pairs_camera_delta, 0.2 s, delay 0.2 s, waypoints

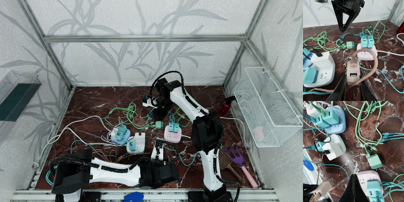R 24 100 890, -37 67 64, 47 -46 75, 1. L 33 237 800, 14 -41 90, 99 14 -9, 25. Camera 889, -1 -64 -77

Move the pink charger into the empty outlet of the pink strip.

R: position x=+11 y=+8 z=+5 rotation rx=+0.1 ry=+1.5 rz=-10.4 grip=+2 | L: position x=+34 y=-4 z=+10 rotation rx=+0.3 ry=-0.9 rz=+0.9 grip=-25
